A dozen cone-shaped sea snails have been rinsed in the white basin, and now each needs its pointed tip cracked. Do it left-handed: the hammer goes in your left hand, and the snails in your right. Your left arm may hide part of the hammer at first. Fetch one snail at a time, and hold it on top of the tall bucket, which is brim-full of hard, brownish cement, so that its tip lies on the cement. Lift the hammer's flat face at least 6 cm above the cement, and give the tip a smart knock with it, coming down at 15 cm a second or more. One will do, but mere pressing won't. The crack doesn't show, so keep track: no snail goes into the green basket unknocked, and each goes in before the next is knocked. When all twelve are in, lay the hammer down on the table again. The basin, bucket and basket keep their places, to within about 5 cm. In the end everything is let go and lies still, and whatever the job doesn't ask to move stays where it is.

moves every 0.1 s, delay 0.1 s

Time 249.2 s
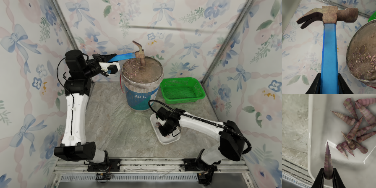C551 R539696324486599500584512553014 L470584377571501570519596479025

R505472512510482502490
R505474514511482501490
R504472517513480500490
R503474516512484500490
R501469520514483501490
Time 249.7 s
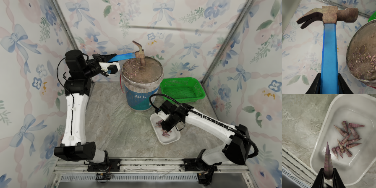C551 R539684331479597510571508570014 L470584377571501570519596479025

R502468521515481500490
R502474519513484500490
R501472521515483499490
R501470521516482499490
R500474518513485499490
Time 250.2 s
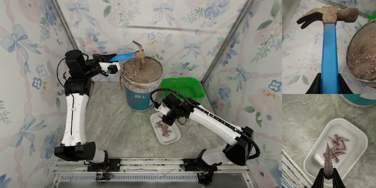C551 R539674337475595519558499582014 L470584377571501570519596479025

R500471521515484498490
R500470521516482497490
R500477517513485497490
R499475520515485496490
R498474521516483495490
